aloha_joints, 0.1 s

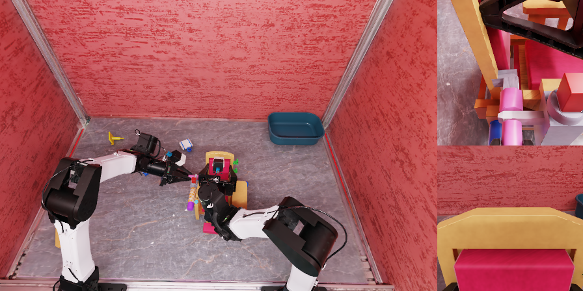R joints 52 101 42 45 55 12, 365 -69 157, 99 -8 -12, -8 -100 1, 70. L joints -15 117 74 -19 65 61, 367 42 96, -6 -93 -37, -100 7 -1, 13. Camera -117 -55 872, 63 -1 -78, 1 -100 2
[-0.266, 2.045, 1.287, -0.335, 1.142, 1.057, 0.15, 0.902, 1.756, 0.732, 0.789, 0.959, 0.205, 0.79]

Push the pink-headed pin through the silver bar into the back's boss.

[-0.262, 2.027, 1.275, -0.338, 1.123, 1.047, 0.00, 0.904, 1.766, 0.738, 0.805, 0.963, 0.204, 0.66]
